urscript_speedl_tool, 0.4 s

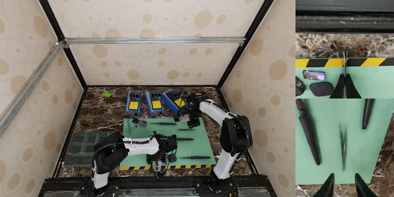R 282 822 459, 1 100 1, -2 -1 100, 35. L 50 880 247, -2 100 -2, -100 -2 -2, 3. Camera 898, 1 77 63, 100 -1 0

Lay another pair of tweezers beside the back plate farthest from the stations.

speedl(in_tool([0.002, -0.012, 0.102, 0.03, 0.01, 0.02]), a=5) # right
rq_move(156) # right
speedl(in_tool([0.000, 0.000, 0.000, 0.00, 0.00, 0.00]), a=5) # left
rq_move(255) # left
